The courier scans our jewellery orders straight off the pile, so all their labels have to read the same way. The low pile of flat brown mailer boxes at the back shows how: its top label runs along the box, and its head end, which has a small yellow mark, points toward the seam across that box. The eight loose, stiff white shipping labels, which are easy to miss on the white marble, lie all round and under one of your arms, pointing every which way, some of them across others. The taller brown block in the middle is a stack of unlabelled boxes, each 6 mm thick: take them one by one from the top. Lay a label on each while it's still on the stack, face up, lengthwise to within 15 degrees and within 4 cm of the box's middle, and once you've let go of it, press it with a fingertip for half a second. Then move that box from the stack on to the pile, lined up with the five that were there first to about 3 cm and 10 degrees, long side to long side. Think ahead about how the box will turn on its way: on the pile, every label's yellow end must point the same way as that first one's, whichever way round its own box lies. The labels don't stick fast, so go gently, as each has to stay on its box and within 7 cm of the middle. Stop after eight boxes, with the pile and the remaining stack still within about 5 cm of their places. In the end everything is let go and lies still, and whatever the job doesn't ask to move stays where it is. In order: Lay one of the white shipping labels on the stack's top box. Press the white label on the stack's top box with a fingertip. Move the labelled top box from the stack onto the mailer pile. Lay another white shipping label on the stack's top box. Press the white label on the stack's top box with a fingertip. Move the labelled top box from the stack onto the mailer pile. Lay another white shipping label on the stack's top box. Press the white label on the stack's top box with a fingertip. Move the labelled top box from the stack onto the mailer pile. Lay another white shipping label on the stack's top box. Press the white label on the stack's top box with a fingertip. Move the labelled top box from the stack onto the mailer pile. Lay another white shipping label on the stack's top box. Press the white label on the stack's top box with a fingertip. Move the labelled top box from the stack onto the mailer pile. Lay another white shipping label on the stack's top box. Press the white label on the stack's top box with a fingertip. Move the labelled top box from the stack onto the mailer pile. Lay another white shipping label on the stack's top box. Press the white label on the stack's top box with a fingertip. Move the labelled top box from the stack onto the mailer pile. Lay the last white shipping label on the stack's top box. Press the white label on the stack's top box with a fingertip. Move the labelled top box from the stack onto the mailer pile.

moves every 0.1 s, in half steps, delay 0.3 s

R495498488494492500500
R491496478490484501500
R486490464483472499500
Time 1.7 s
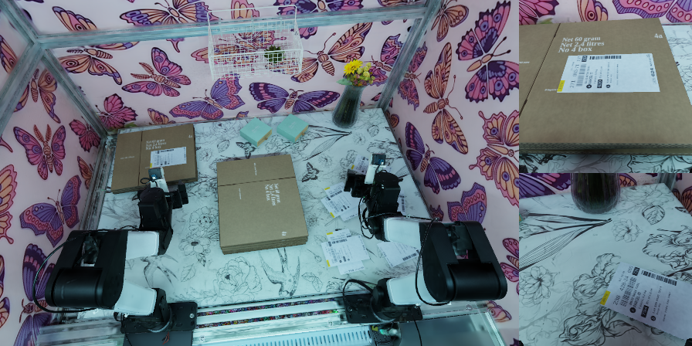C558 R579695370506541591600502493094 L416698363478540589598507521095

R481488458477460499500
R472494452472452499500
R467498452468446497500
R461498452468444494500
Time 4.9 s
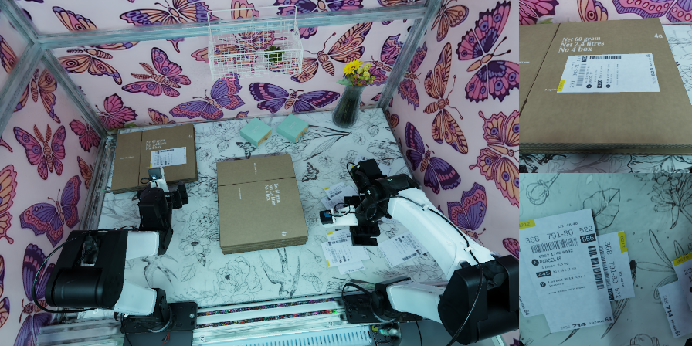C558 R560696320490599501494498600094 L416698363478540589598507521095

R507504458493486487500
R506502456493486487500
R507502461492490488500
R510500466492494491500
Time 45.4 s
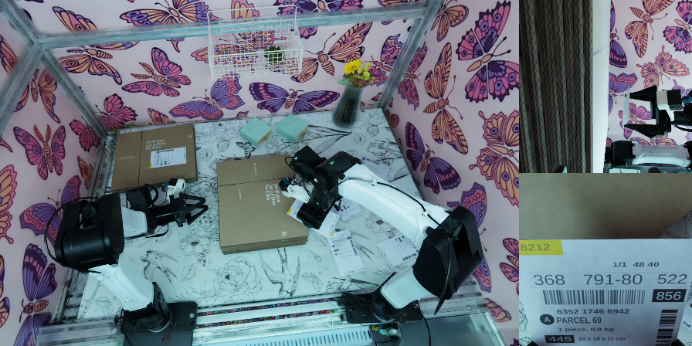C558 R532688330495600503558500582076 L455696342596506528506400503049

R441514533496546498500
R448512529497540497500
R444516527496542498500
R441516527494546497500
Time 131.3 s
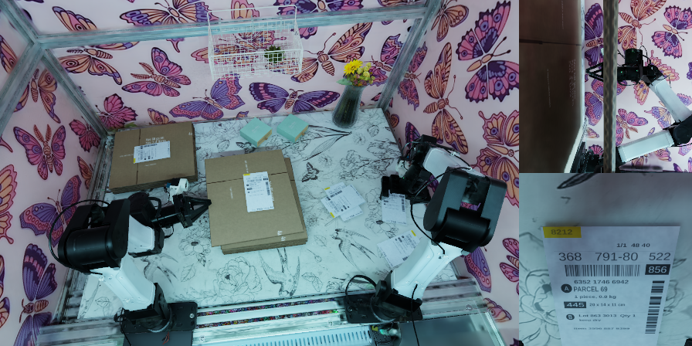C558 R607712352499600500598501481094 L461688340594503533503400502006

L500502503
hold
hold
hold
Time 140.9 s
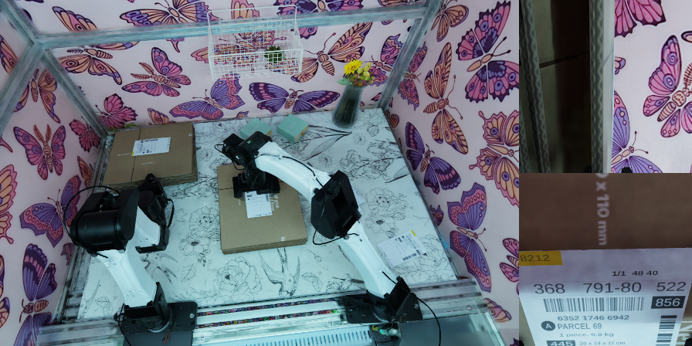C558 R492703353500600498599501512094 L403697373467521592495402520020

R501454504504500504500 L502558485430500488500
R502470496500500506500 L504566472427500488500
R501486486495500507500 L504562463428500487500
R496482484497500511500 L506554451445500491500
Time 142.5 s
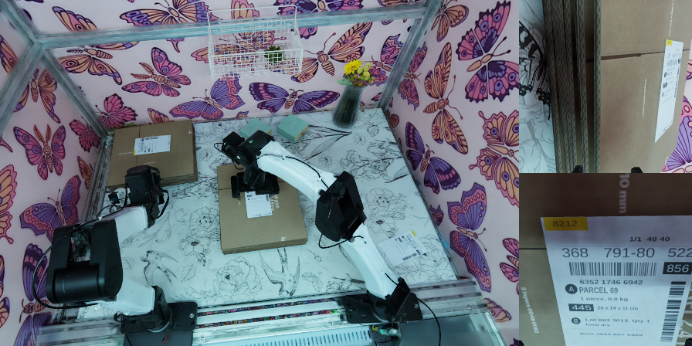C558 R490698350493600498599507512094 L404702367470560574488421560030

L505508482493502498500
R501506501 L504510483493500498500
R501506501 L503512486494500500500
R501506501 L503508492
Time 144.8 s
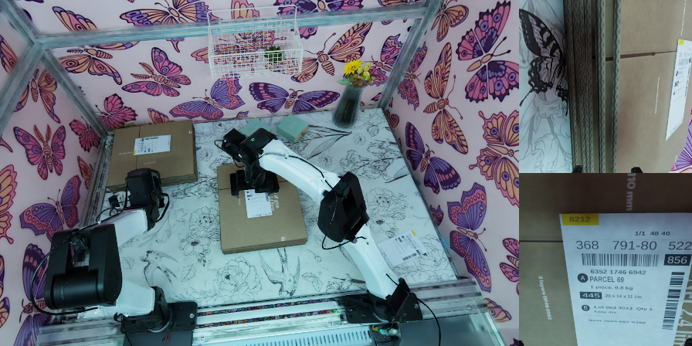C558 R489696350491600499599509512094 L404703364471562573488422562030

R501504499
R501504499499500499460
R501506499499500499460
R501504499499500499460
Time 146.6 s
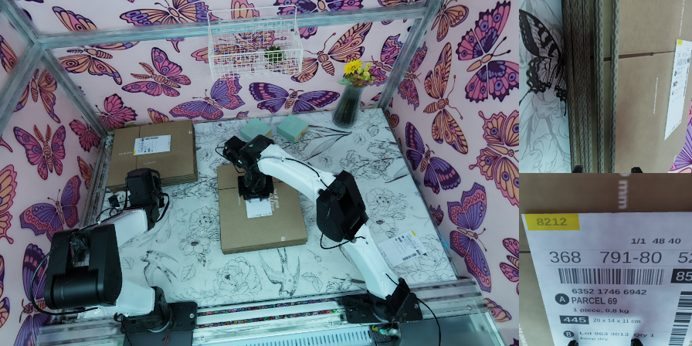C558 R491703349494600497599507512032 L404703364471562573488422562030

R490534507
R491538508
R491536508
R491536508
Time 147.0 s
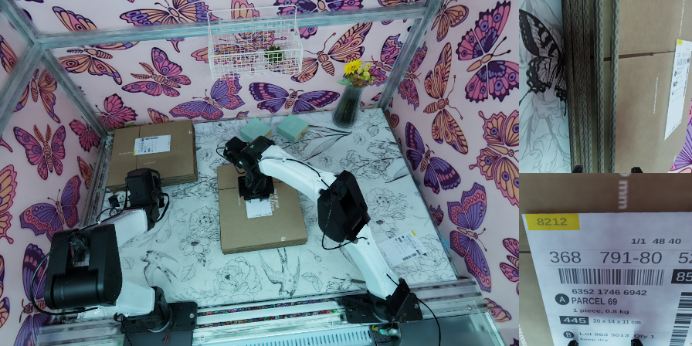C558 R491703349492600498599508512032 L404703364471562573488422562030

R490536507
R490536507
R491536508
R491534508
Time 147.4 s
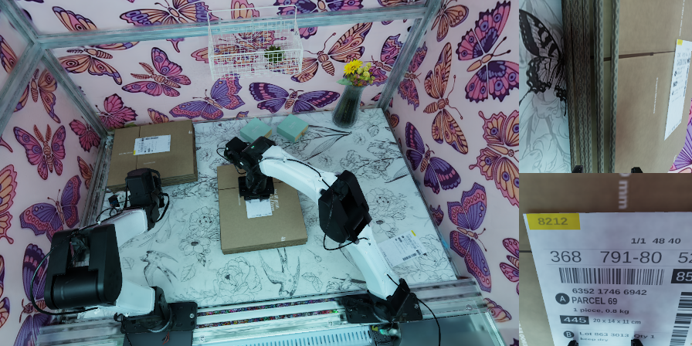C558 R491703349492600498599508512032 L404703364471562573488422562030

R491534508
R490534507
R490534507
R491534508
R491534508
R491534508
R490534507
R490534507
R500500500
hold
R500500500
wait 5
R500486500 L509500498503508497519
R500472500 L519500494504518496519
R501456501500500500467 L535498487509532492510
R503442503500500500467 L547488489516542491500
R521450505500500500488 L551482491522548488500
R547466503 L557478494525552488500
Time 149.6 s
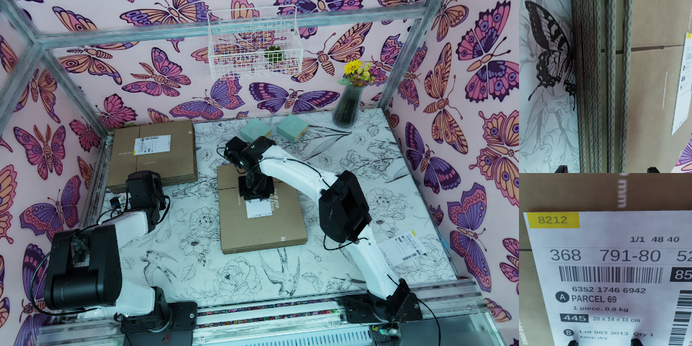C558 R491701349492600498599508512012 L407705362477563574490423563048

R566482501 L561476496526556490500
R573474506501498499500 L564474496527558488500
R565460514508496506500 L563472494529558490500
R553454519514496509500 L564470493529558490500
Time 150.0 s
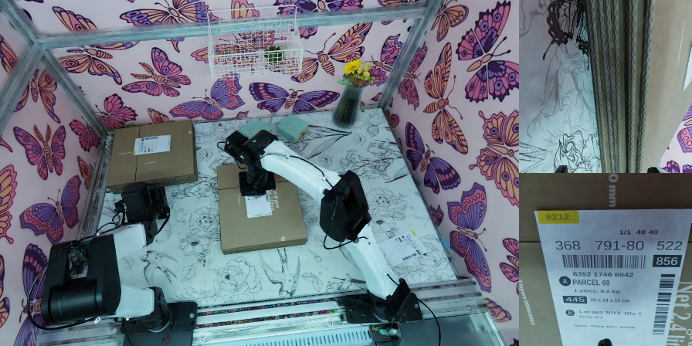C558 R498700349496600494599504511000 L416706358501558581497419558048

R553460519512494508500 L566472489529558490500
R553468519511494506500 L567476487527558488500
R557474521511494506500 L566482483527558488500
R559474519511494506500 L564484482527560488500
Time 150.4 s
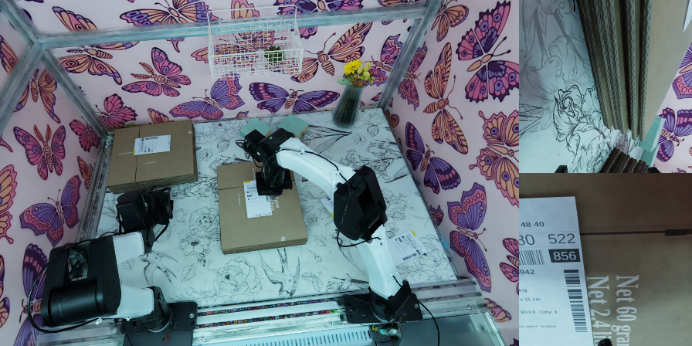C558 R508699350496600494599504510000 L424705356525549584505413549048

R559472519511494506500 L565480479527560488500
R557470521513494505500 L565478479529560487500
R557474521513494505500 L565476476529558487500
R557478518513494505500 L563478474529558487500
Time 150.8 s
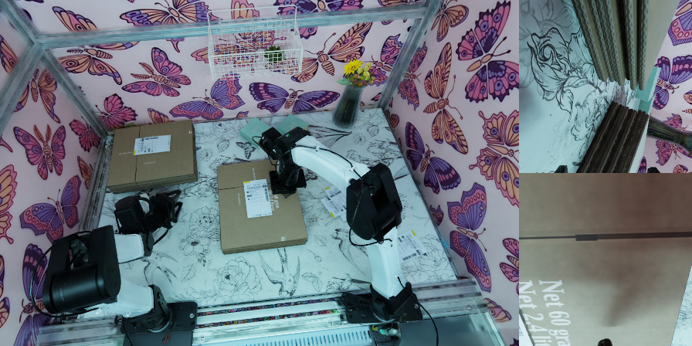C558 R519700352497600493599504510000 L434705353549540578509409541048

R546494518511494503500 L561476474532558487500
R532506517511494503500 L559476476532558487500
R511512515514494503500 L558474477533558486500
R497512514514494503500 L559472476535558487500
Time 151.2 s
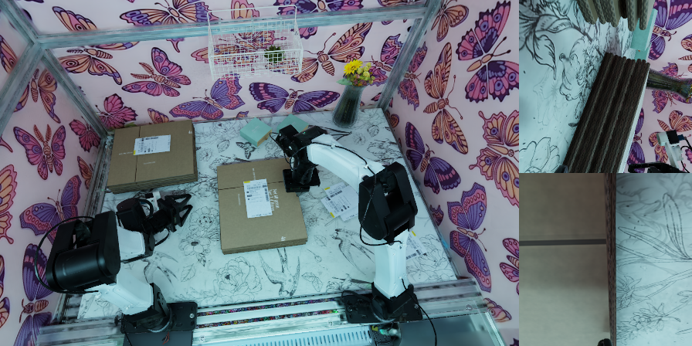C558 R528702353496600493599504510000 L443705348570529566511405531048

R491496514514496503500 L559474473533558486500
R489484518514496503500 L558478471529556487500
R492480512511496503500 L543480476525546488500
R494480508510496502500 L536484477520536490500
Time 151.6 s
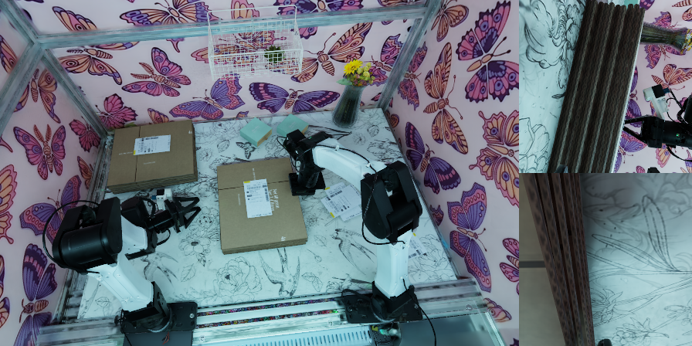C558 R529707354496600494599505511000 L451704346585518549510402518048

R495480507508496500500 L529490479513530491500
R497480506508496500500 L528494480512526492500
R496480504507498502500 L523490487512522492500
R496482504507498502500 L522492491507516493500
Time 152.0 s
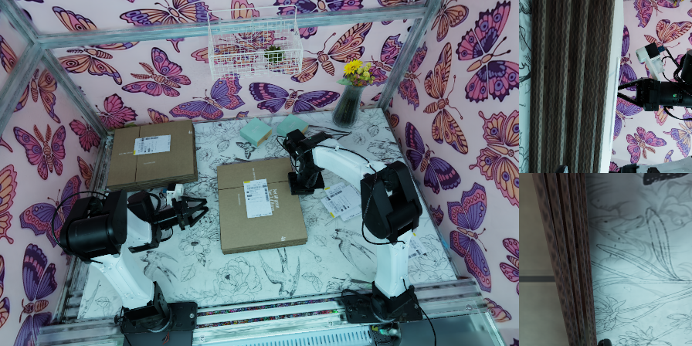C558 R529707354496600495599505511000 L456703343592511537509401509048

R497484503 L520492495506512495500
R500492503 L520490498506508495500
L514492498504506496500
L507496496503504497500
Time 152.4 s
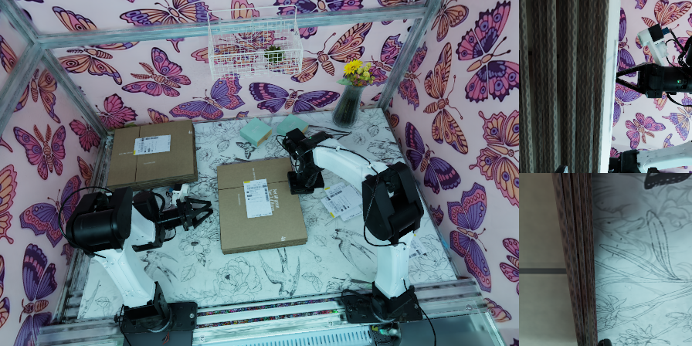C558 R529704355495600498599505513000 L459702343594509532508400506048

L503496497
hold
hold
hold
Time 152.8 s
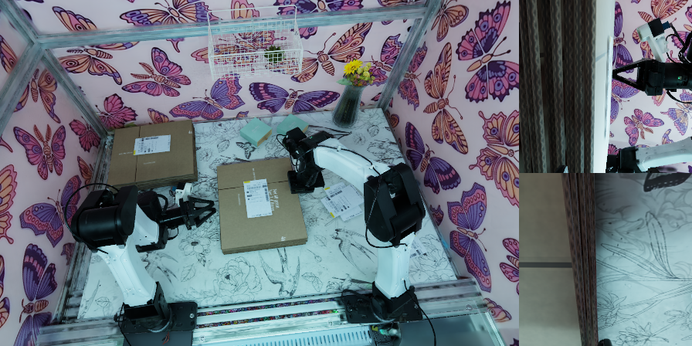C558 R529704355495600499599505513000 L461702342595508531507400504048

L502502496
L502502496
L502502496
hold
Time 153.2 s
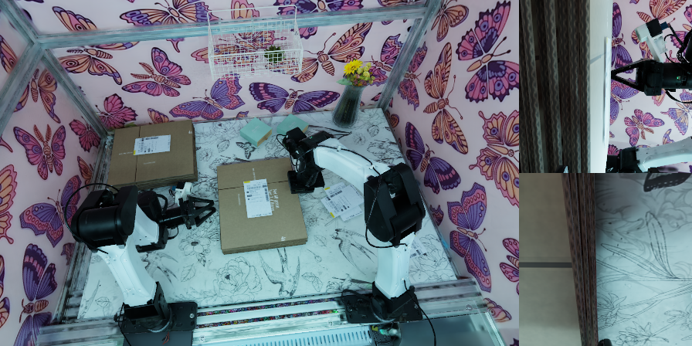C558 R529704355495600499599505513000 L461701343595508531507400504048

hold
hold
hold
hold
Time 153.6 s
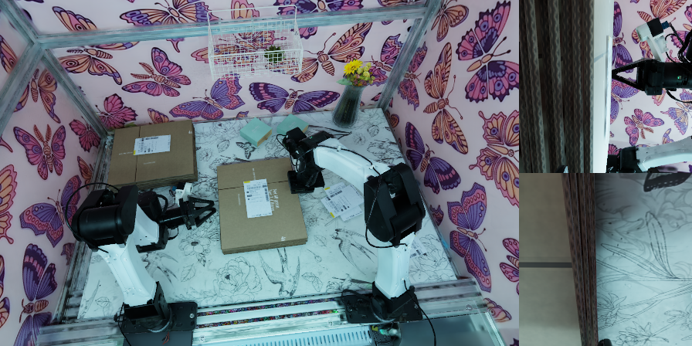C558 R529704355495600499599505513000 L461702342595507530507400504048

hold
hold
R500502500499500501540
R500502500500500500540
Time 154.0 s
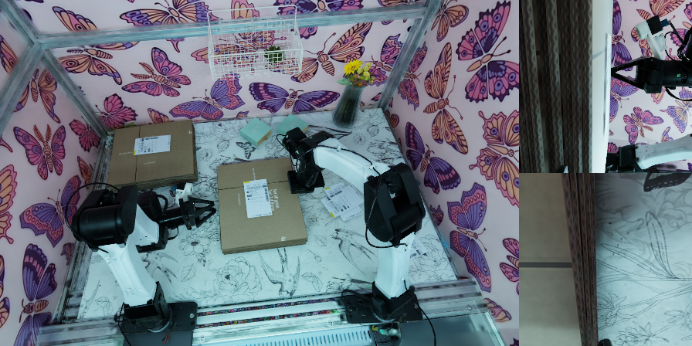C558 R529704355495600499599505513000 L461702342595507530506400504048

R499502499500500500540
R497502497499500501539
R499502499499500501531
R500502497499500501512
hold
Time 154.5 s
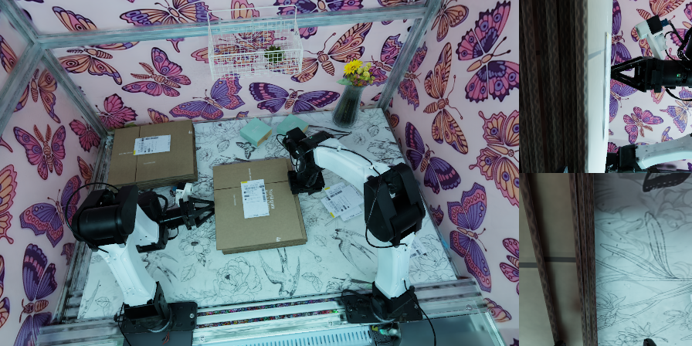C558 R529704355495600499599505513066 L461702342595507530506400504048

hold
hold
hold
hold
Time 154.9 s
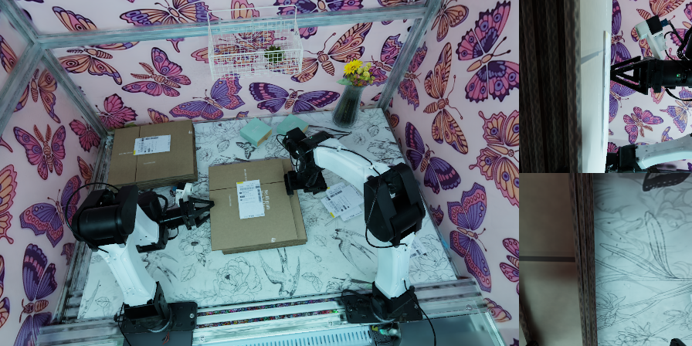C558 R529704355495600498599505513077 L461702342595507530506400504048

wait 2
R503484497 L499500501
R507470496 L496498501500500497500
R525450488500508500500 L494498500500500497460
R542428481503516500500 L492496500500500497460
R542426483504518502500 L493492501502500496472
R556444470503528500500 L494492500503500497493
R570472458497536497500 L494496500499500499495
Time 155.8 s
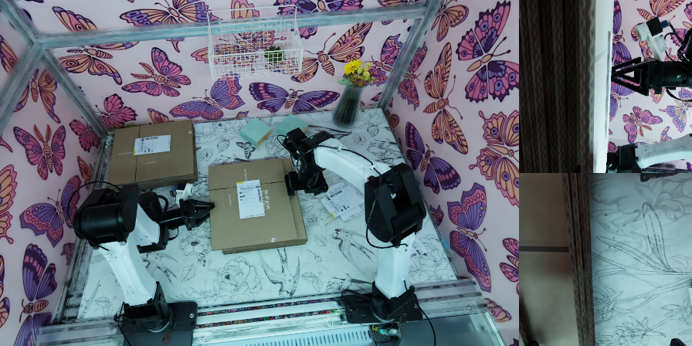C558 R532700353495600499599505511077 L461702342595506529506400504007

R571490454496538496500 L494496500497500497495
R574488459497540497517 L494496500496500498495
R572486463501542499517 L494496500
R566486469504540499509 L496498501
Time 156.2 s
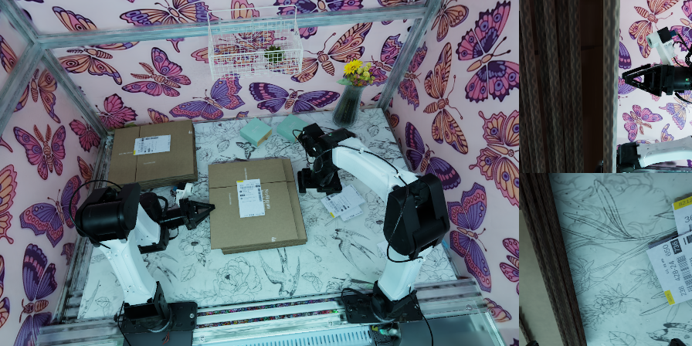C558 R541696348495600498600505498077 L461702342596506529505400502006

R568488468504542499500
R569490469504542499500
R565492470503540497500
R568496470503540497500 L499492501
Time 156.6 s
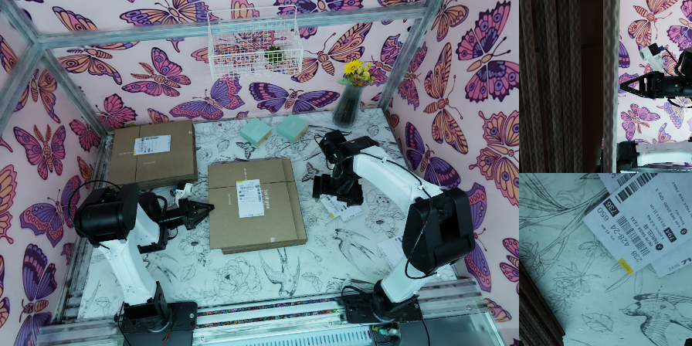C558 R552695341496600498598504479094 L460701342596505528504400504006

R571502468503540497500 L499488501
R568506468503538497500 L499486501
R569510469503540497500 L499478501
R568514470504540496500 L501470501506498500495
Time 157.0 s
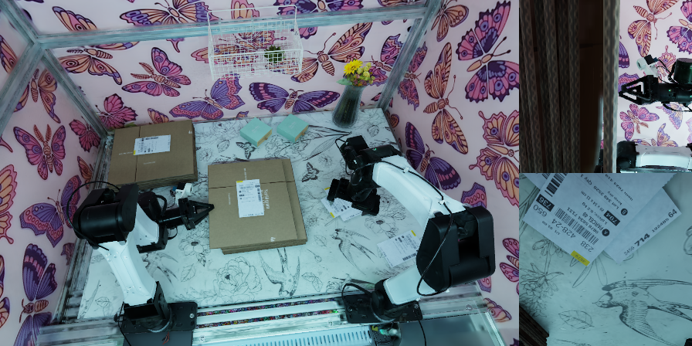C558 R563695336496600499591503460094 L460701342596505528504400505006

R563516474504538496500 L501468501507498499495
R566520472504538496500 L500468500
R569522475504538496500 L500464500
R565520476503536494500 L501460501508500500495
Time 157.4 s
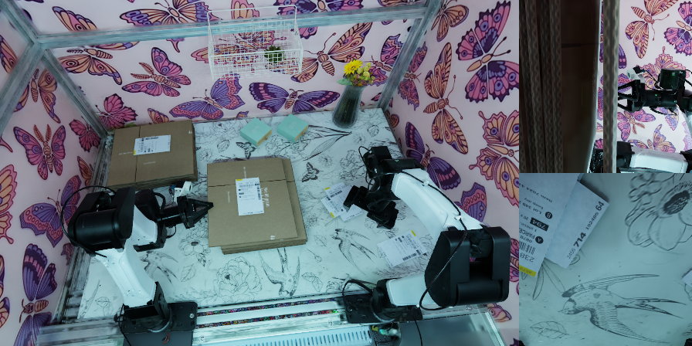C558 R575698329496600499581503442094 L460697342596505528503400506006

R566522475503536494500 L501466501507500499495
R571522473503538494500 L500476500
R568522473503536494500 L501482499
R565520476503532494500 L501484499
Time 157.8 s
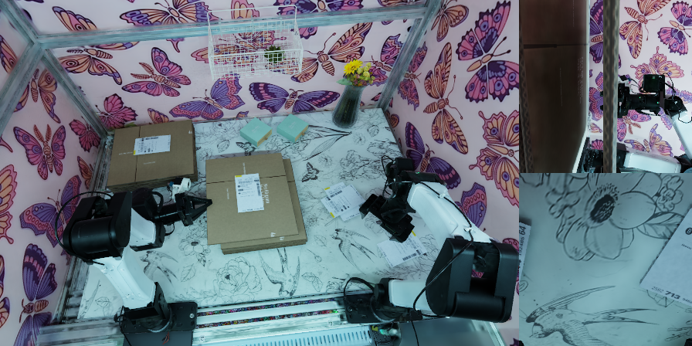C558 R586703323496600500566502425094 L460692342596504529503400505006

R557520480503528494500 L501486499507500502495
R555518483502524493500 L501492499
R546514485502520493500 L501494499507500502495
R536510492502512493500 L500496500507500502495
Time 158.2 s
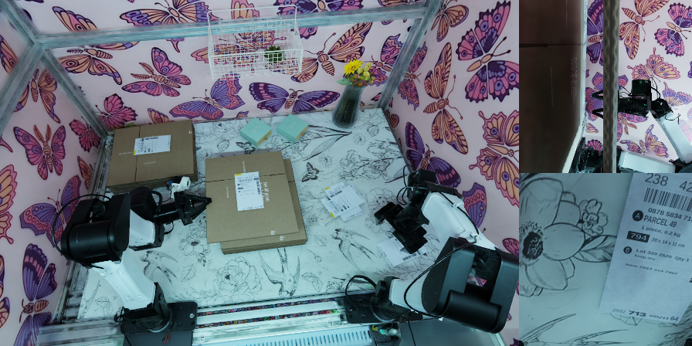C558 R596707318496600500550502413094 L460690342596504529502400506006

R529512493500510494500 L500496500507500502495
R526512493499508496500 L500496500507500502495
R524514491497508494500 L500496500507500502495
R520516490496508496500 L500496500
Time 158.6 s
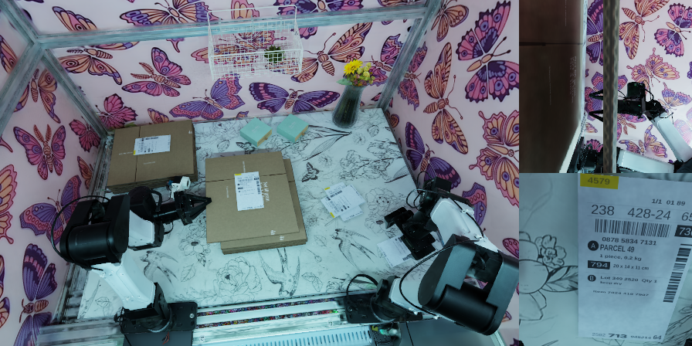C558 R600709316497600502542503409094 L460690342596504529502400506006

R519516491496508496500 L500496500
R520516490496508496500 L500496500
R520514490496508496500
R517510492496506496500
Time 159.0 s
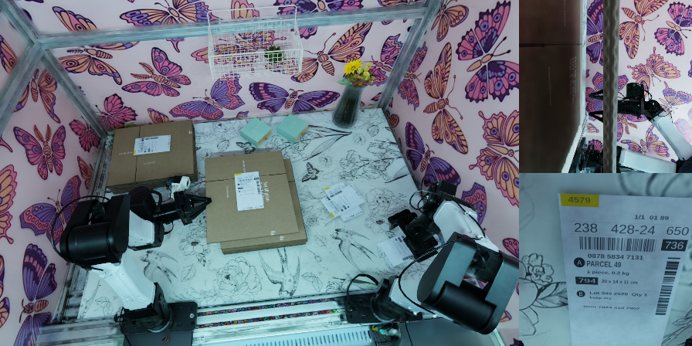C558 R602711315497600502539503408094 L460690342596504529502400505006

R512506495496502496500
R509504495
R509504495
R507504493
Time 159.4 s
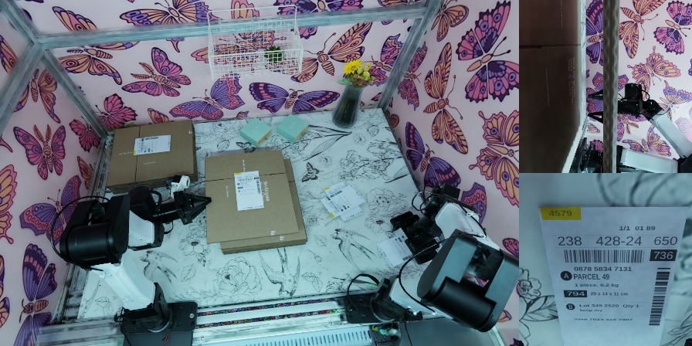C558 R604712315497600503536503407094 L460690342596504529503400503006

R507504493
R506504495
R504502496
R503502497
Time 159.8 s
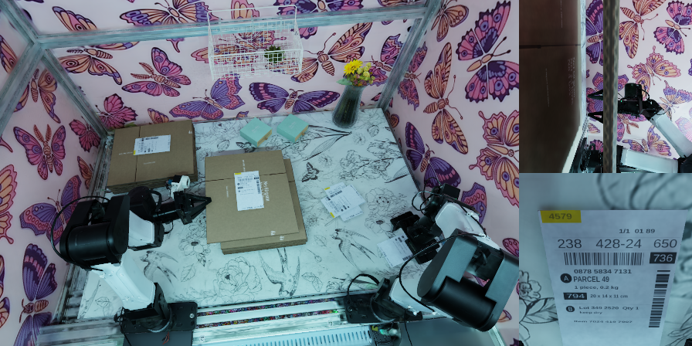C558 R604712314498600502536502407094 L460690342596504529503400503006

hold
hold
hold
hold
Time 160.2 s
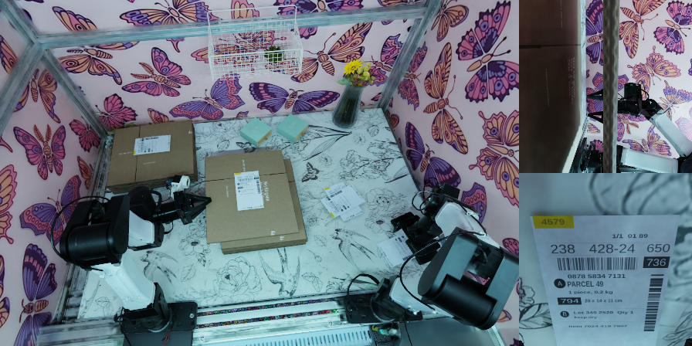C558 R605713314499600501536501407094 L460690342596504529503400503006

R500510500
R503522500
R504528502
R504528504
R505522509
R505522509
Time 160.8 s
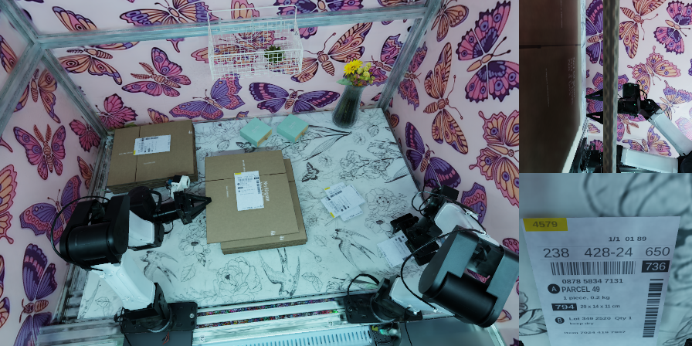C558 R605716313498600499536500407094 L460690342596504529503400503006

R505520509
R504522507
R503522503
R501518501
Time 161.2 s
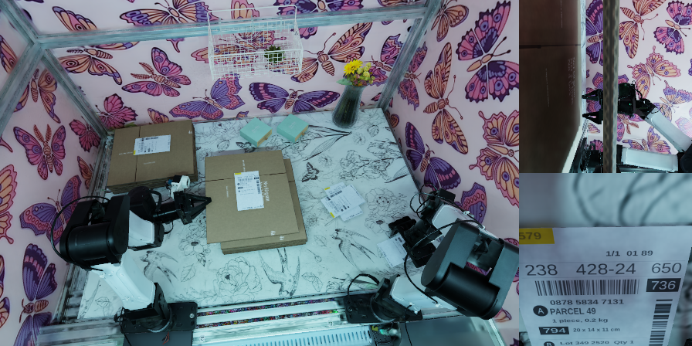C558 R605719313499600500536500407094 L460690342596504529503400503006

R500514500
R500510500500502500495
R500506500500502500495
R499506499500502500494
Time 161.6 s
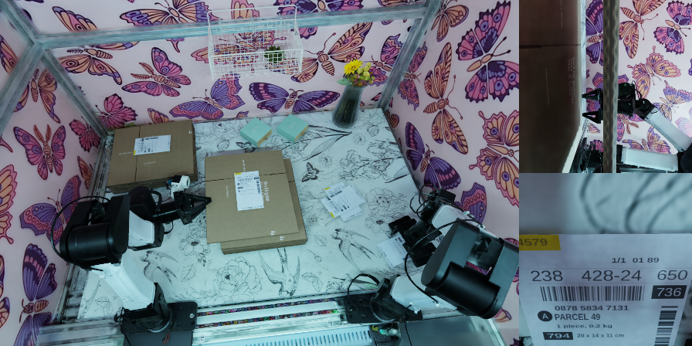C558 R605719314499600501536501407093 L460690342596504529503400503006

R499506499499502501494
R499508499499502501494
R497506497499502501494
R497506497499502501494
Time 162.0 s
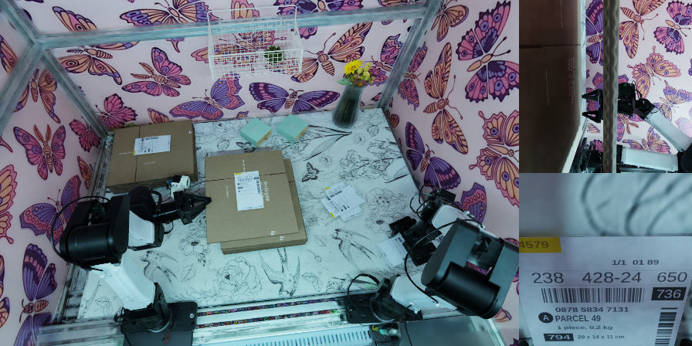C558 R605719314500600501536501407085 L460690342596504529503400503006

R497506497499500501494
R496506496499500501494
R496506496499500501494
R496506496499502501494
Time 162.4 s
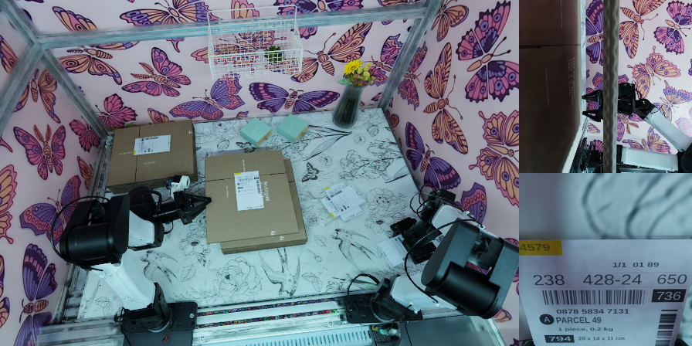C558 R606719314500600501536501407077 L460690342596504529503400503006

R496506496499502501495
R496508496499502501495
R496500496500500503507
R496498496
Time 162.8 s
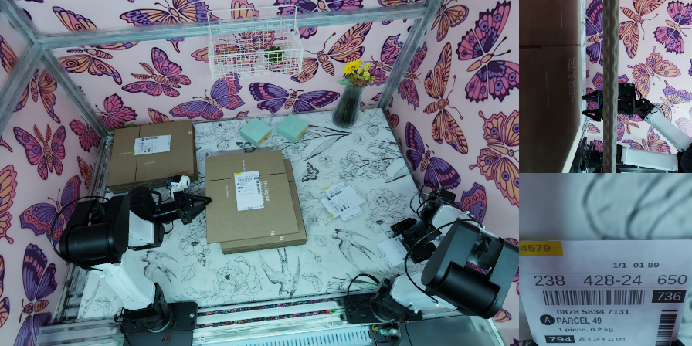C558 R606719314500600501536501407076 L460690342596504529503400503006

R496498496
R496496498
R496496498
R496496498
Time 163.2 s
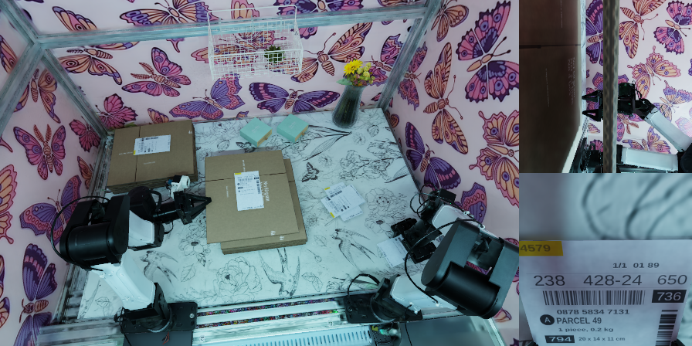C558 R606719314500600501536501407076 L460690342596504529503400503006

R500500500500500500500
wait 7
R500496500 L490500507499490501495
R500492500 L480500513499482501495
R500476500 L462500524499466501495
R500460500 L448498535500454503495
R480440508500494500500 L443494539501450504495
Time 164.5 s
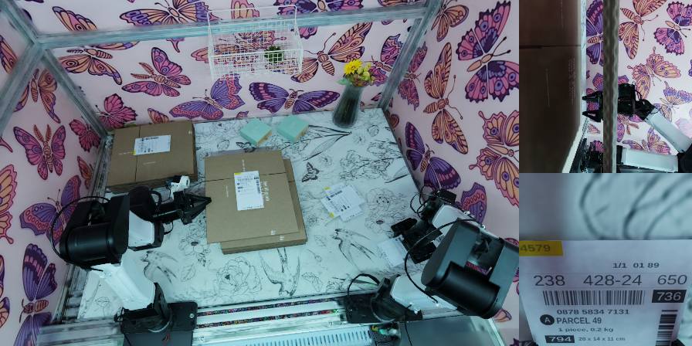C558 R606719314500600501536501407076 L459690342594504533503400505006

R465424521503488497500 L443490541504450504495
R461430522504486499500 L453488538507460505495
R444444522501484499500 L456492535504462504495
R431456520500482500500 L456492532503462503495
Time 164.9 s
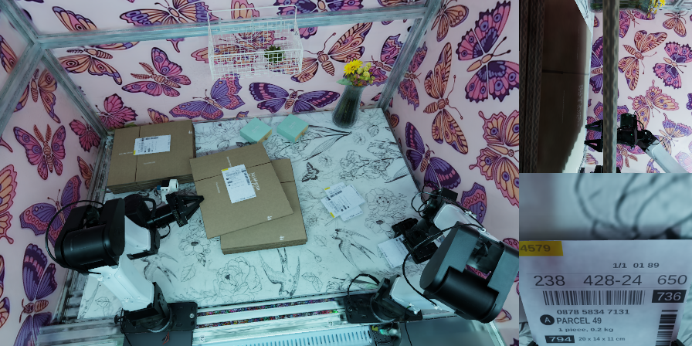C558 R603712315500600501540501409076 L451691347584507554503400508006

R420458525500478500500 L453492532504460504495
R448464520503488500500 L464490525506470503495
R449462525504490499500 L462490527506470503495
R441462527504488499500 L461488528506466503495
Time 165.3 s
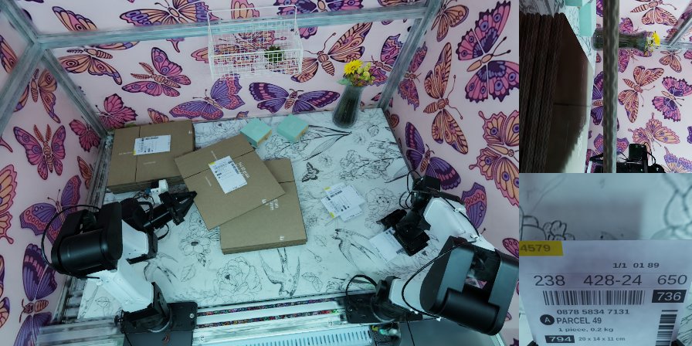C558 R593708317499600499552500415076 L446691350575509566503401510006

R421458535506480500500 L453488529506462503495
R445464526506490500500 L462486524508470503495
R447468525503490500500 L461486525508470503495
R438468524500488500500 L456486526508466503495
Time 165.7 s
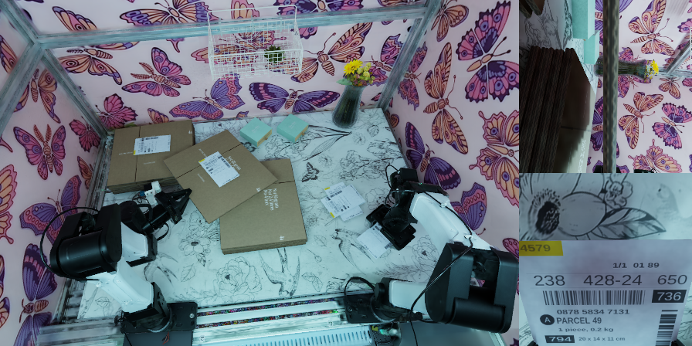C558 R583705321499600499562500421076 L441692353564511576502401512006

R419464531500480500500 L451486529507462505495
R442470526503488500500 L462486524508470503495
R442472523503488500500 L462484524508470503495
R437472523503486500500 L462484524508468503495
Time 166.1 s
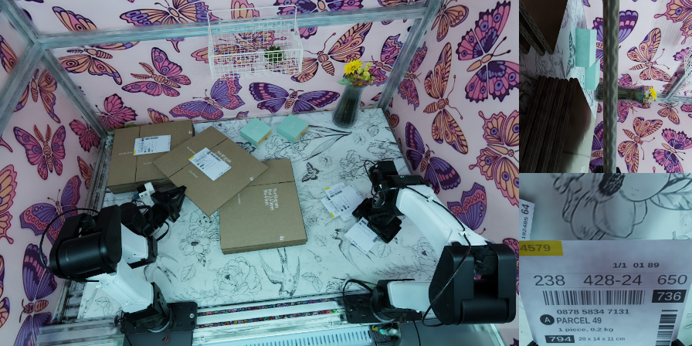C558 R573701325500600499570500429076 L436692356553512584502401513006

R418466529503478500500 L456484526508462503495
R441470524503486500500 L465484521508470503495
R442476523503488500500 L466482523508470503495
R437482523500484500500 L462482524510468502495
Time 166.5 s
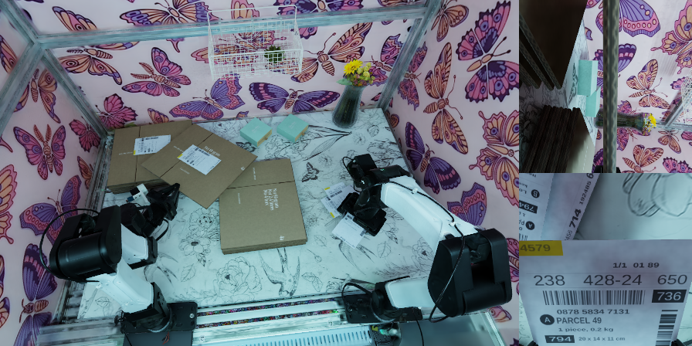C558 R561698329499600500579500438076 L429692359537513592501401513006

R417482528500478500500 L459480527510464502495
R437482526503484500500 L466480523510472502495
R438484524503486500500 L464482523510470502495
R432486524503484500500 L459482527510468502495
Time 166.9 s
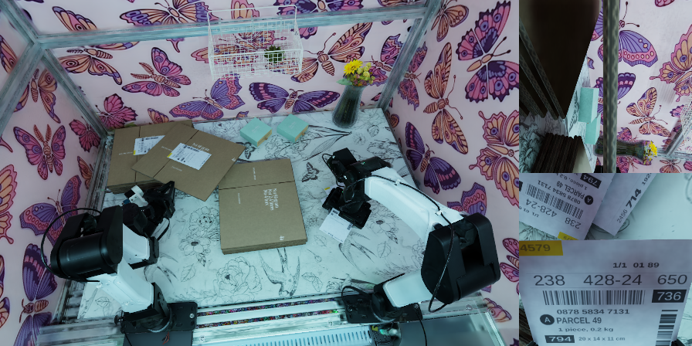C558 R551697332500600499585500448076 L425692362524513596499401514006

R414490530503476500500 L455480531511464503495
R437490523504482502500 L465480527511472503495
R440490523503482500500 L463478528511470503495
R434488525503480500500 L461480528511466503495
